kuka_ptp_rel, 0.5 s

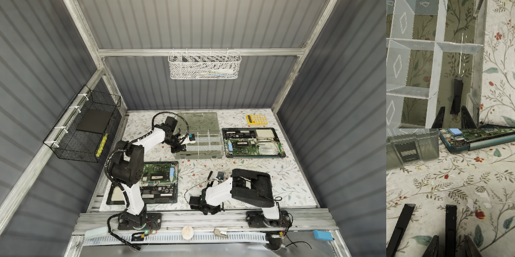R joints 79 117 52 -46 58 113, 182 -92 13, 79 -34 -50, -38 -93 2, 27. L joints -20 107 76 -41 25 62, 359 99 83, 11 -50 -86, -99 -10 -7, 17. Camera -133 43 876, 63 0 -78, -1 -100 -1

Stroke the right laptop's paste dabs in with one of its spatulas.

R: PTP_REL {A1 0.16, A2 0.17, A3 0.01, A4 0.01, A5 0.19, A6 0.32}
R: GRIP(27.6)
L: PTP_REL {A1 0.07, A2 -1.26, A3 -0.35, A4 0.47, A5 0.14, A6 0.01}
L: GRIP(17.2)
